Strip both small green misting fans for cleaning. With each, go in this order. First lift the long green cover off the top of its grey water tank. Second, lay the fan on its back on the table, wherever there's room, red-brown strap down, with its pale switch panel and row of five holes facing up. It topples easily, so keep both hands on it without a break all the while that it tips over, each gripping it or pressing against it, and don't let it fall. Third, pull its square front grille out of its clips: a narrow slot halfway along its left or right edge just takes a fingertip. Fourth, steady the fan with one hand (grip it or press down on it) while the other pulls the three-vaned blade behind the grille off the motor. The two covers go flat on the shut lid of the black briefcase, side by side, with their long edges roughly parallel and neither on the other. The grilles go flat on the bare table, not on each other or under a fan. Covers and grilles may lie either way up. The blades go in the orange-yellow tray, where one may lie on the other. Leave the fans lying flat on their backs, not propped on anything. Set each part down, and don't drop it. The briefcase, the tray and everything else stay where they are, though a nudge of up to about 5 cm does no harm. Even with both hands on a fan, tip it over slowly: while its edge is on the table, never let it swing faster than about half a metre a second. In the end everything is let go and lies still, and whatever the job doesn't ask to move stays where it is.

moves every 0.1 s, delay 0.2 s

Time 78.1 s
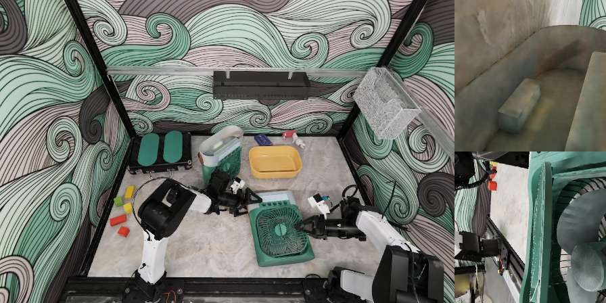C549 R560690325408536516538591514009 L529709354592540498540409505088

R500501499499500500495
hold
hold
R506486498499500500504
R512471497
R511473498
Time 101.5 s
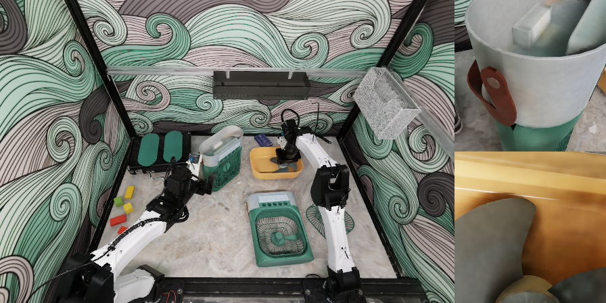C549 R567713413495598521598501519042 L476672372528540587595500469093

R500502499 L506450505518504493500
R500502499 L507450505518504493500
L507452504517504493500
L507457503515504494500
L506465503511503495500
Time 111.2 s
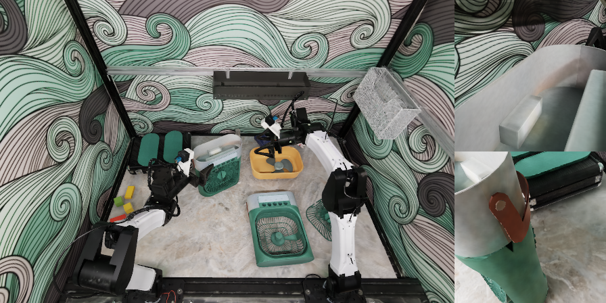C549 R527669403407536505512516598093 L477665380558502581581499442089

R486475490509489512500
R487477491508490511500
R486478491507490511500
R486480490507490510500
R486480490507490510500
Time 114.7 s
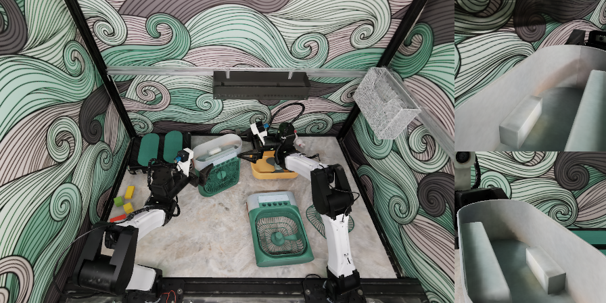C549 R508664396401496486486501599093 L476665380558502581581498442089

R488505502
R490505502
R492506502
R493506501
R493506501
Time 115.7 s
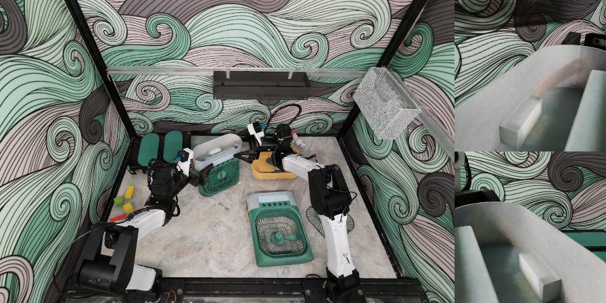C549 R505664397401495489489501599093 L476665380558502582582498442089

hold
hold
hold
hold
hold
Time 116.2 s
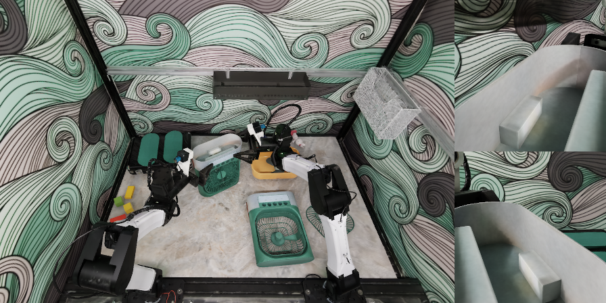C549 R505664397401495489489501599093 L476665380558502582582498442089

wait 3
R500502500499500500495
R500502500499500500495
R500502499500499500490
R500502499500499500490
R500501499500499500495
R500501499500499500495
R500501499500499500495
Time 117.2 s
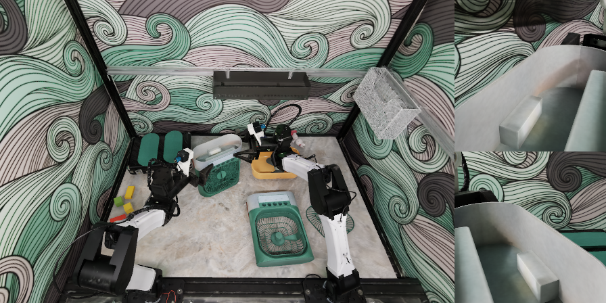C549 R505664397401495490489501599089 L476665380558502581581498442089

R500501499500499500505
hold
hold
hold
hold
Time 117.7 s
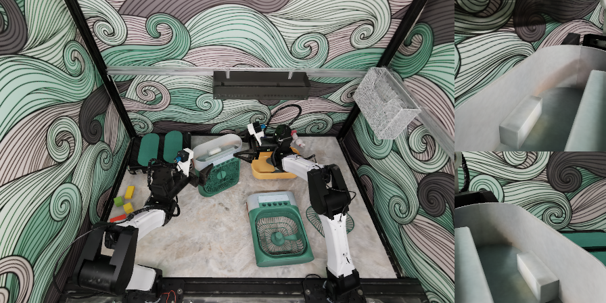C549 R505664397401495489489501599089 L476665380558502581581498442089

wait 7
R497500488498500499500 L498499491499500500500
R494500477497500498500 L496498481498501499500
R486498477490501494500 L488497482491501495500
R479496483483501490500 L481495488484501490500
R475497491478502488500 L477496497479502487500
R475499494474503486500 L477497500476502485500
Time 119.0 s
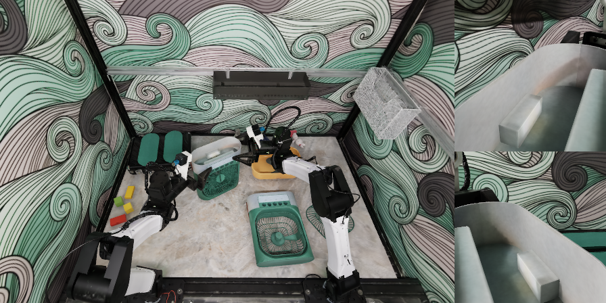C549 R502664392401497489489505599089 L474665375558505581581495442089

R477504495472503485500 L479501501474502484500
R479507493471503484500 L480505499473503483500
R480512492471503484500 L481510499473502483500
R480516492471503484500 L481513498473502484500
R482520492472503485500 L483517498472502485500
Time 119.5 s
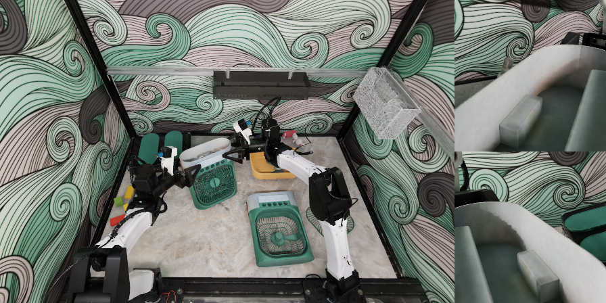C549 R493664392401509490494533594089 L465665375562516577577467445089

R483524491472503485500 L484521499472503485500
R485528490472503485500 L486525498472503485500
R486530488472503484500 L487528496472502486500
R488534485473503484500 L489531493472502486500
R489536484473503484500 L490534492473502487500
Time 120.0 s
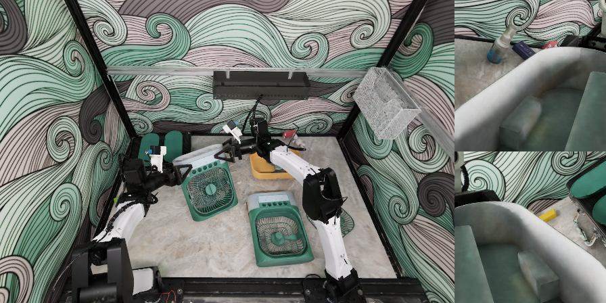C549 R487671390403521488503560580088 L458671375567527569568440458089

R491537482475503485500 L492535491474502488500
R492536482476503486500 L493534491476502489500
R494535480478503486500 L495534489478503490500
R496535479479503486500 L497534488479503490500
R498536476479503487500 L499535486480503491500
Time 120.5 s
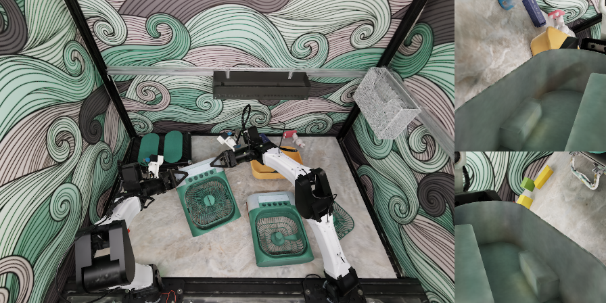C549 R485686385407531481516582554088 L455685370574538556555418483088

R500536474480503487500 L501536484480503491500
R499525480486502490500 L500524488487502494500
R499521481489502491500 L501522488488502494500
R499518481491502493500 L502519487490502494500
R500519481491502492500 L504521486489502493500
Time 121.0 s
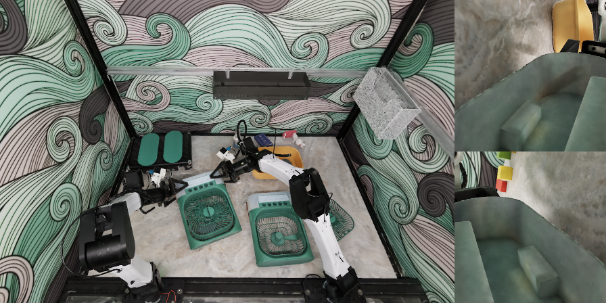C549 R486699378410536474528591531088 L455698365579543545547412502088

R500515483493501493500 L504518486491502493500
R498508487497501495500 L504511489494502494500
R498506489498501496500 L504509490495502494500
R499506489499501496500 L505508490495502494500
R498503491500500496500 L504506492496502494500
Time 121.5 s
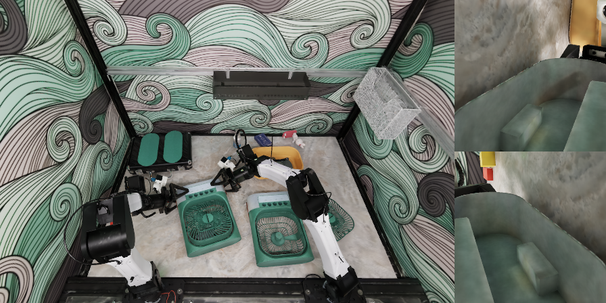C549 R488707372412537470534593517087 L456706361581545539543411513088

R498501492501500496500 L504504493497502494500
R498501492501500496500 L504504493497502494500
R499503491500500496500 L505505491496502494500
R498501492501500497500 L505504492496502494500
R498500493502500497505 L504502493497502495500
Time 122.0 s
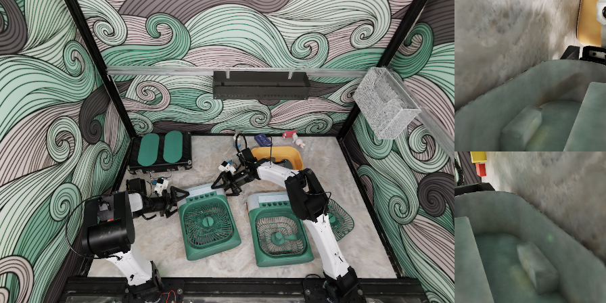C549 R489710370413538469536593512087 L456709359582545536542411517088

R498500493502500497500 L504502493497502495500
R498500493502500497500 L504502493497502495500
R498500493502500497500 L505502493497502495500
R498500493502500497500 L504502493497502495500
R498500494501500497500 L505501493497502496500
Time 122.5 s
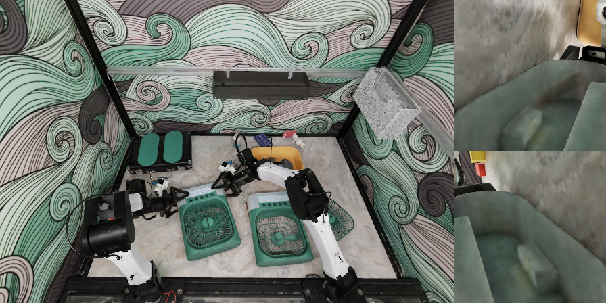C549 R489710370413538469536593512087 L456709359582544536541410516088

R498500495 L504501494497501496500
R498500496 L503500495497500497500
R498500496 L503500496497500497500
R498500497 L503500496497500498500
R498500498 L503500497497500498500
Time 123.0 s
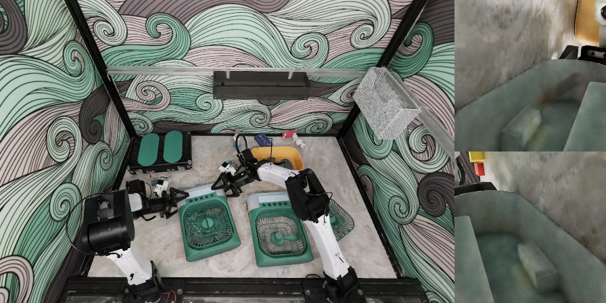C549 R489710369413539470537592512087 L456709359583543536540410516088

R498500498 L503500497497500498500
R497500498 L503500497497500498500
R497500498 L502500497497500498500
R498500498 L502500497
R498500498 L502500497
R498500498 L502500498
R497500499 L502500498
R497501499 L502500498
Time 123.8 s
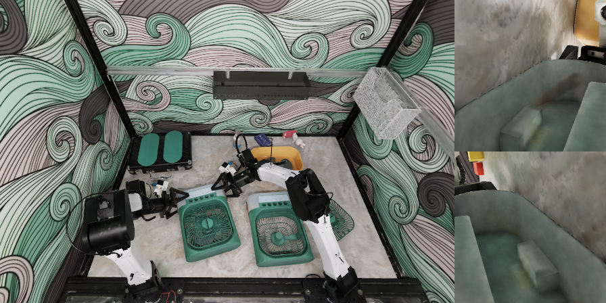C549 R489709369413539470537592512087 L456709358583542536539409516088

R497501499 L502500498
R498499500501500499514 L502500498
R499496500501500500507 L502500498
R499496501501500500505 L502500498
R505494510
R506494511
R508493511
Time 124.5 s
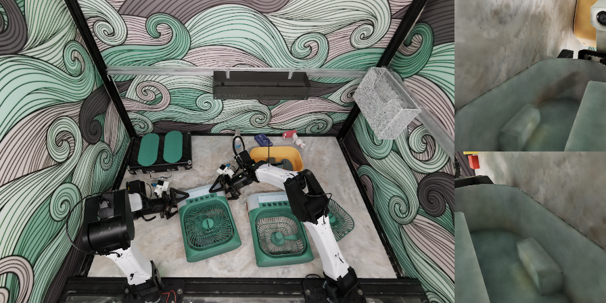C549 R487710366414541468539591512093 L457709358584542535539409517087

R513492513
R518491515
R524485518501502502500
R529480522501502502500
R532464520503503497500 L497500502
R533449519507504493500 L496500503502499502500
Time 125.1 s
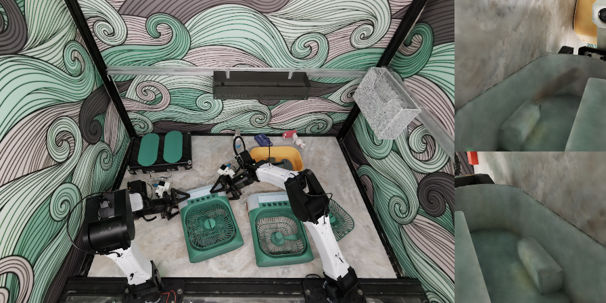C549 R490710365416541465540591512093 L458709357585541533537409519087

R531446512512504488500 L496500503503499502500
R529449505515503484500 L496500503503500503500
R523452494516502483500 L497500503504500503505
R516462485516502481500 L497500503504500503500
R514477492512503484500 L497500503504500503500
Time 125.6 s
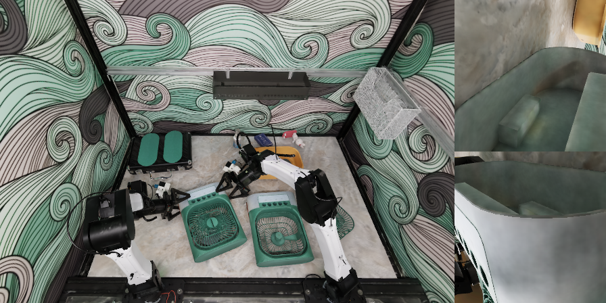C549 R497698361425558467555581518093 L458709357585541533536409521087

R513485490510504484500 L497500502504500503500
R513490491508506483500 L497501502503500503500
R512489491508507484500 L498501502503500502500
R509485487510507484500 L498501502503500502500
R507484489511507485500 L498500502503500502500
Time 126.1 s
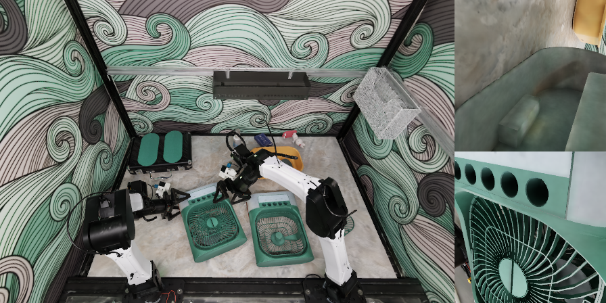C549 R497693346443577470570564530093 L458709357585541533536409521087

R508487494510508486500 L498501502503500502500
R509490507508509491500 L498501502503500502500
R510491512507510493500 L498501502503500502500
R508490513507510494500 L498501502503500502500
R507488512507509495500 L499500502502501502500
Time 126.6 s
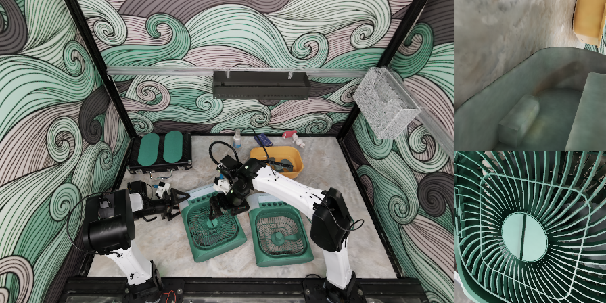C549 R496691334459588475579548538093 L458709357585541533536409521087

R505486510507508496500 L499501502502501502500
R504485512507508498500 L499500502502501502500
R504484516507508499500 L499500502502501502500
R503483517507508500500 L499500502502501502500
R502483517507508500500 L499500502
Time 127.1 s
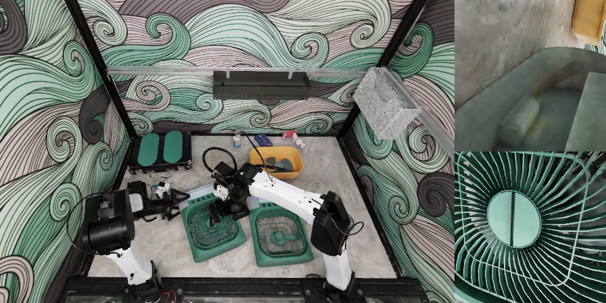C549 R497692329468592478584538539093 L458709357585541534536409520087

R500483517507508501500 L499500502
R500482520506508503500 L499500502
R499481523506508505500
R500480526505508506500
R499480526505507506500
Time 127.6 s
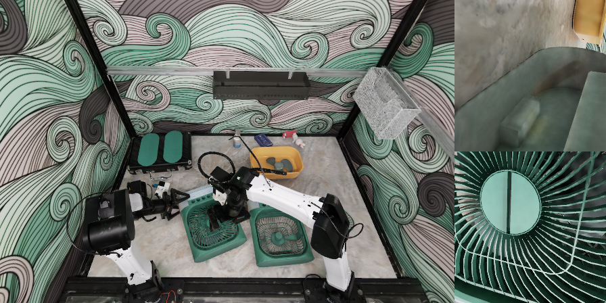C549 R498693326473594480586533540093 L458709357585541533538409518086

R499481525505507506500
R499481526505507506500
R500485522505506505500
R500490517504505504500
R498495508502502502500
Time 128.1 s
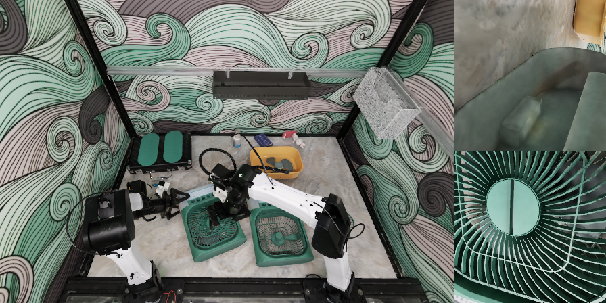C549 R498689330470594484586534537093 L458709357584542534538409517086

R497499503
R497501501
R499504500
R499504499
R499504499
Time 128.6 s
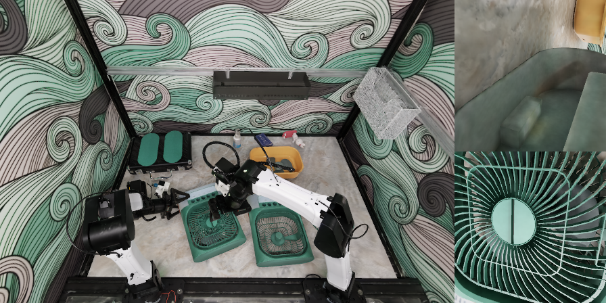C549 R497687332467593487586536536093 L457709358584542534538409517086

R500504499
R500504500
R500504500
R500504500
R500504500
R495512509494501498500
R490518516491502497500
R488521519488502497500
R495516512488501497500
R501512500491500498500
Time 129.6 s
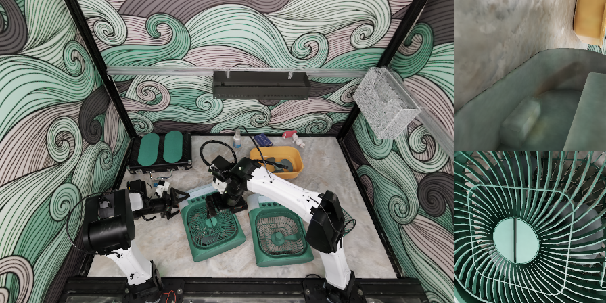C549 R493692338468593484588536533093 L457709358584542534538409517086

R504508492494498499500
R504508489496498500500
R504510490496498500500
R502508492498498501500
R500504494499498502500
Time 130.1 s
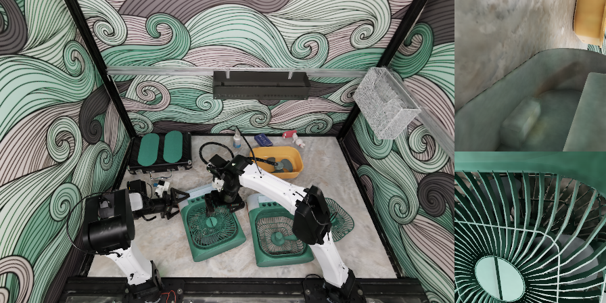C549 R494698339471593478589534528093 L457709358584542534538409517086

R499504494499498503500
R500503494499498502500
R501504493
R503502493
R504500493
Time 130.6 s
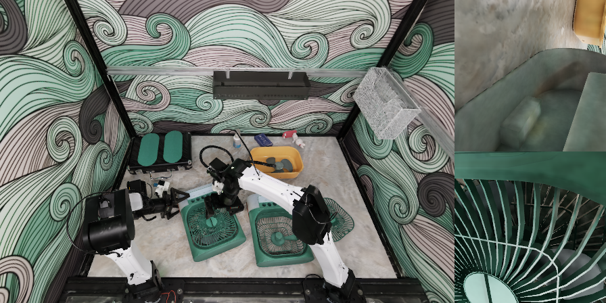C549 R492701339469592477589537529093 L457709358584542534538409517086

R506499494
R506498494
R506498494
R506498494
R506498495
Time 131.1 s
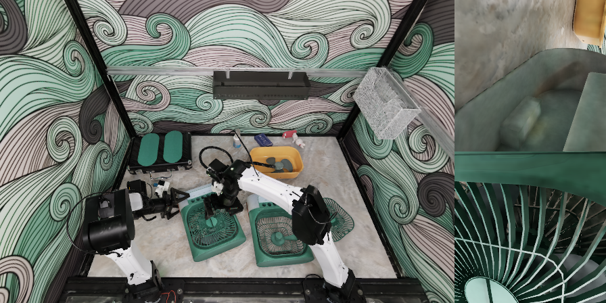C549 R492702339469592477588537529093 L457709358584542534538409517086

R505498496
R505498497
R504498497
R504498498
R503498498 L501501499499500500505
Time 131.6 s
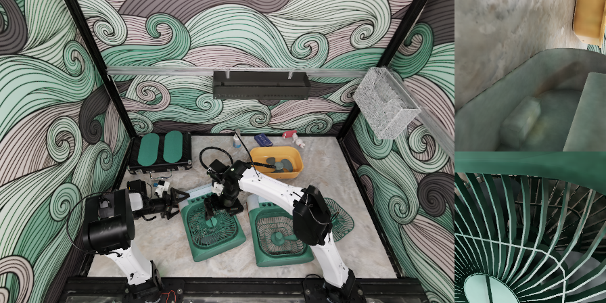C549 R492701338468592477588538530093 L457709358584542534538409517086

R502499500
hold
hold
hold
R498502499
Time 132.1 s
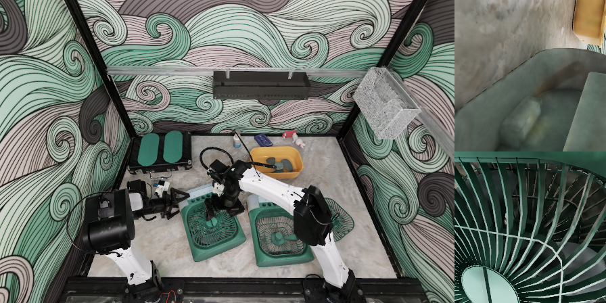C549 R493701338469592476588537530093 L457709358584542534538409517086

R496505498
R495507497
R493509497
R492507499500501503500
R492504501499502505500
R492500504498503510500
R492495504496503513500
R492491504492504520500
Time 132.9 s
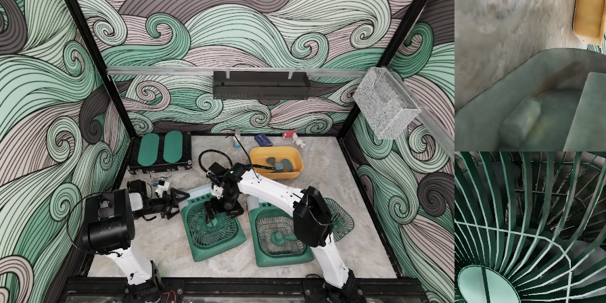C549 R493702336469592476587538531093 L457709358584542534538409517086

R493487505490504524500
R494485505490505528500
R494485506491506529500
R494485506494507529500
R494485508495509528500
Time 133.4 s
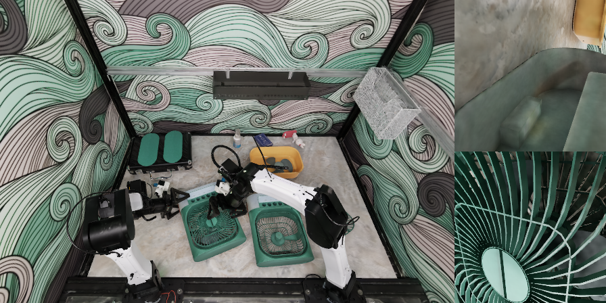C549 R494698336445579471576561522093 L457709358584542534538409517086

R493485508496511528500
R493485509496512528500
R493485509496514528500
R493484509496514528500
R492487508496510521500
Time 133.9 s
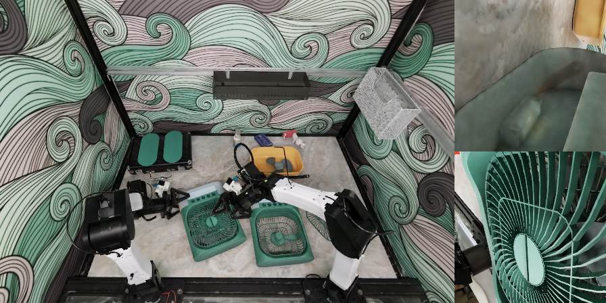C549 R496694337421557478556582511093 L457709358584542534538409517085

R491490507497506514500
R490492506498502509500
R491493505499500507500
R492494504500499506500
R492494503501499506500
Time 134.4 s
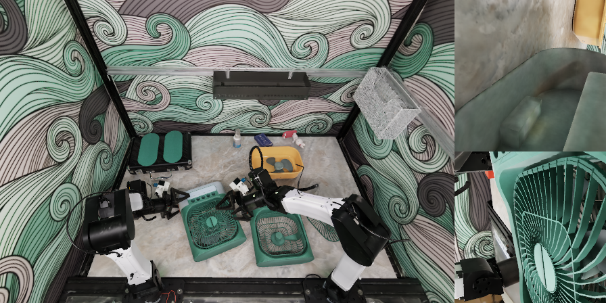C549 R496692339412546486546589502093 L457709358584542534538409517085

R492495503501498506500
R494496502502498505500
R495497502502498504500
R497496502503499502500
R498497501
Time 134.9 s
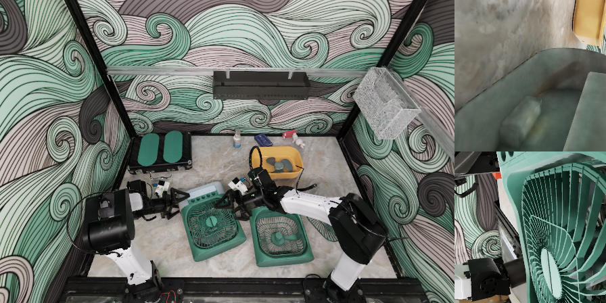C549 R495692339410542484542591501093 L457709358584542534538409518085

hold
hold
R500499501501500500494
R500499501501500500494
R500499501501500500488
R500499501501500500488
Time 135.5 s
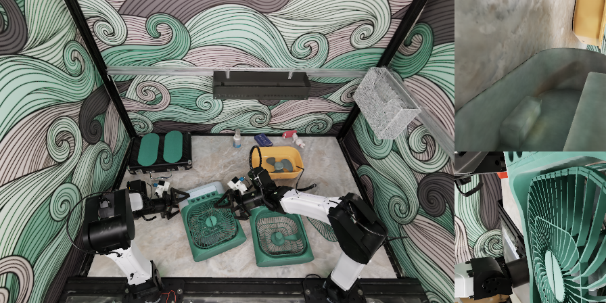C549 R494691339410541484541591502088 L457709358584542534538409518085

R500499501501500500488
R500499501501500500488
R500499501501500500488
R500499501500500500488
R500499501500500500488
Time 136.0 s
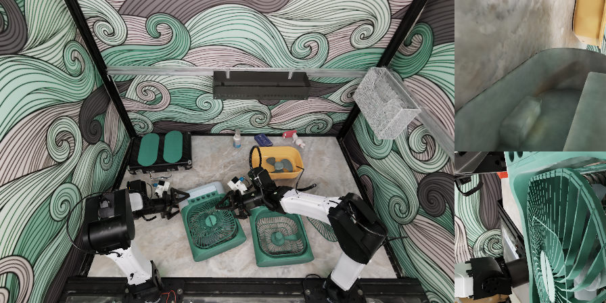C549 R494691339410541484541591503066 L457709358584542534538409518085

R499499501500501500488
R500499501500501500488
R500499501500501500488
R500500501500501500488
R500500501500501500488
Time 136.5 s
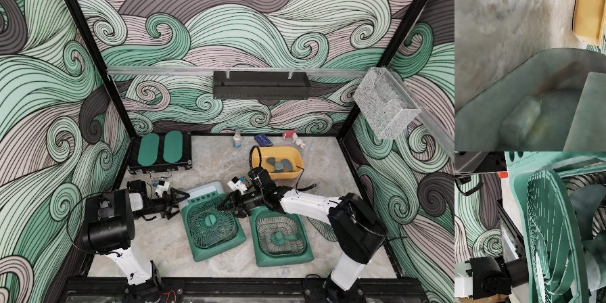C549 R494691339410541484541591503044 L457709358584542534538409518085

R500500501500501500488
R500499500500500500488
R500499500500500500488
R500499500500500500488
R500499500500500500488
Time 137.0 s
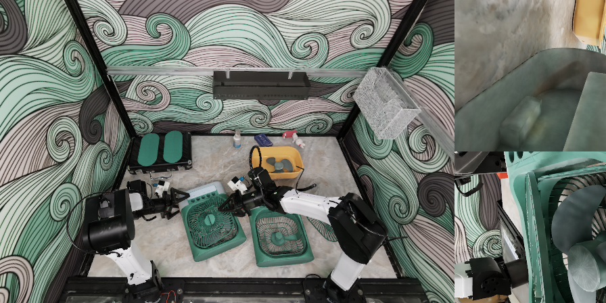C549 R494691339410541485541591503022 L457709358584542534538409518085

R500499500500500500490
R500499500500500500492
R500499500500500500495
hold
hold
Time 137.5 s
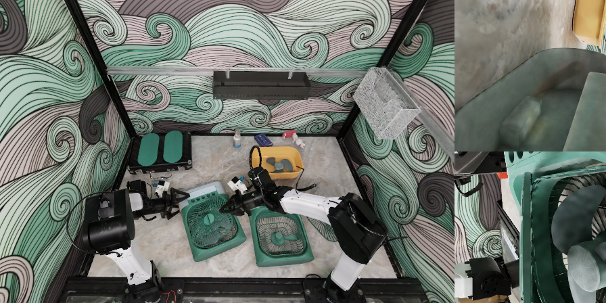C549 R494691339410541485541591503005 L457709358584542534538409518085

hold
R505485504500500500504
R510470508
R510471507
R509478502
R506492496
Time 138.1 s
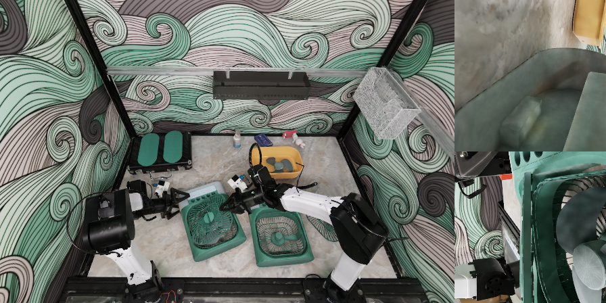C549 R495686342410541486541591503005 L457709358584542534538409518085

R505501494498498499500
R504501495
R503500496
R502499496
R502498497
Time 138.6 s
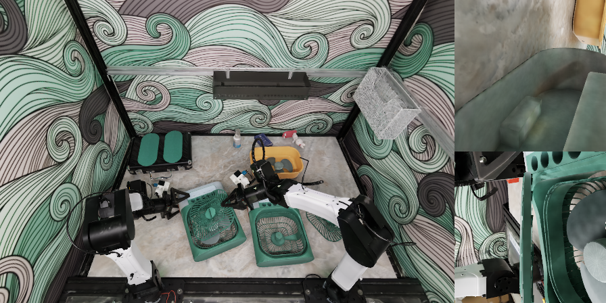C549 R496684342410542486542591502005 L457709358584542534538409518085

R501498498
R501498499
hold
hold
hold
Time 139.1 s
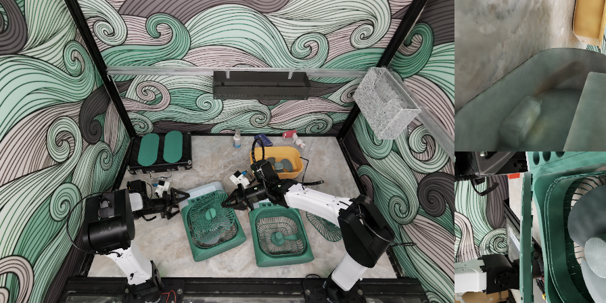C549 R496683341410541485541591503005 L457709358584542534538409518085

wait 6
R512497508500505500500
R524493517500509500500
R533488524501513500500
R524489519500510500500
R524494516499511500500
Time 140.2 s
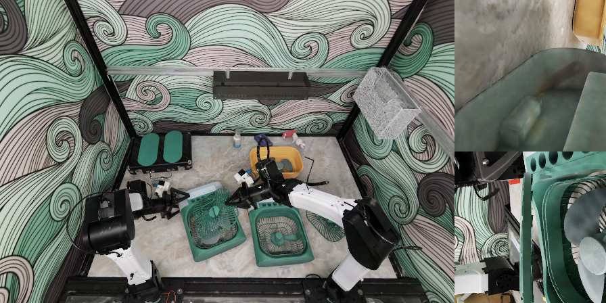C549 R503681346409540492540591501004 L457709358584542534538409518085

R528500517498513499500
R535502520498516498500
R527498521500514499500
R527497521500514499500
R530500521500515499500
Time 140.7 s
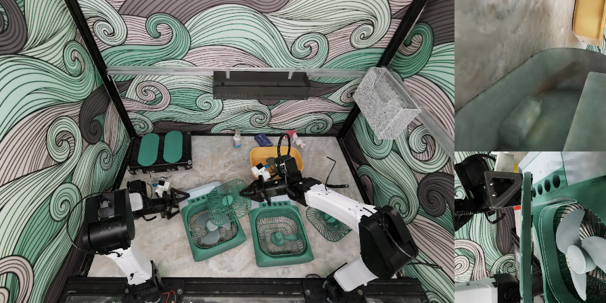C549 R515678352408540506539592495004 L457709358584542534538409518085

R537501522500517499500
R528500520500515499500
R527499520501515499500
R530500520501515499500
R538501522501518498500
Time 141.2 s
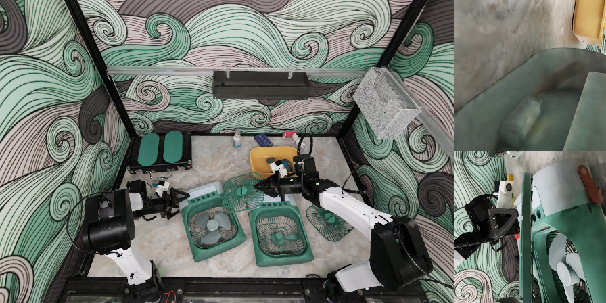C549 R526677358411540521538592489004 L457709358584542534538409518085

R543500526501520498500
R542500526501520498500
R541502525500520498500
R541503526500520498500
R541503526501520498500
